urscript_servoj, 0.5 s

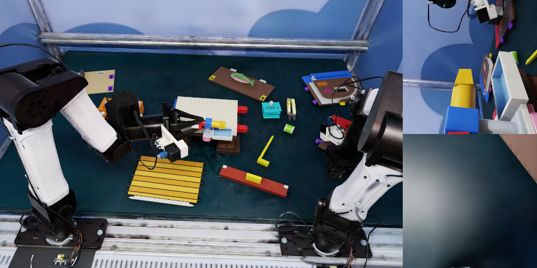R joints -24 83 41 -47 0 -42, 194 -392 15, 0 -1 -100, 31 -95 1, 45. L joints -34 100 24 76 44 86, 243 -5 139, 19 -98 -3, -10 1 -99, 17. Camera -296 -34 686, 67 3 -74, 4 -100 0
servoj([-0.4171, 1.4450, 0.7205, -0.8135, 0.0018, -0.7362]) # right
rq_move(137) # right
servoj([-0.5944, 1.7511, 0.4141, 1.3207, 0.7662, 1.4939]) # left
rq_move(211) # left

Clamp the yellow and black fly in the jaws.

servoj([-0.4150, 1.4518, 0.7287, -0.8212, 0.0017, -0.7341]) # right
rq_move(164) # right
rq_move(255) # left
